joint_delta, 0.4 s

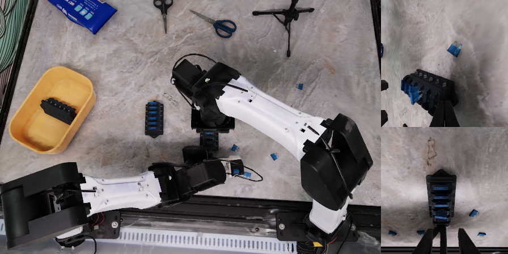R joints 47 111 89 -69 0 49, 244 -37 83, 0 -2 -100, -2 -100 2, 30. L joints -72 98 41 3 -29 28, 192 -28 31, 62 -35 -70, -77 -12 -63, 0. Camera -2 -5 845, 31 3 -95, 1 -100 -3

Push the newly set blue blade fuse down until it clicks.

R507528497515502509499 L499530503501496495501
